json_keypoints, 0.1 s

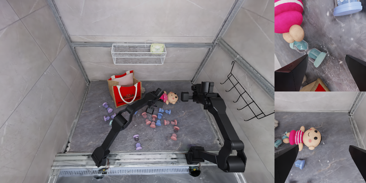R 353 -314 271, 74 -3 -67, -2 -100 1, 86. L 414 -76 70, 45 -18 -88, -81 34 -48, 63. Camera -122 81 885, 63 -2 -77, -1 -100 2
{"right": {"points": [264.0, -310.6, 352.0, 353.8, -260.8, 270.4, 351.3, -366.7, 271.9]}, "left": {"points": [360.7, -54.7, 175.0, 380.7, -61.9, 49.9, 447.9, -89.7, 89.6]}}

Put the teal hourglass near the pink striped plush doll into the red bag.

{"right": {"points": [263.9, -310.6, 352.1, 353.8, -260.8, 270.6, 351.4, -366.6, 272.0]}, "left": {"points": [365.9, -39.9, 176.9, 386.0, -70.6, 55.4, 458.5, -70.6, 95.6]}}
